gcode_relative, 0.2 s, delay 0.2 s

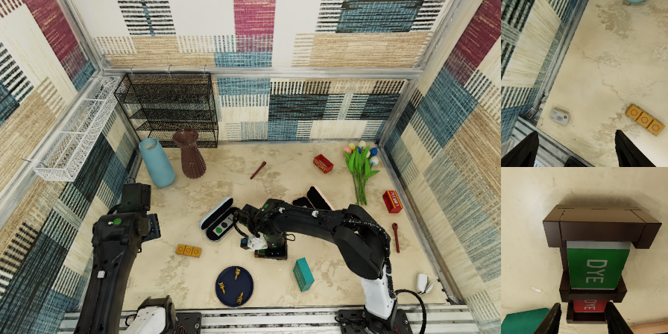R 209 -40 32, -1 -20 -98, 100 -8 1, 44. L 206 383 207, 35 42 -84, 40 -87 -28, 71. Camera -108 54 875, 63 0 -77, -1 -100 -1

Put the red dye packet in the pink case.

T1 G91 G1 X0.1 Y0.1 Z-0.9 A-0.1 B0.1 C0.0 S44.3
T2 G91 G1 X0.0 Y0.0 Z0.0 A0.0 B0.0 C0.0 S71.8
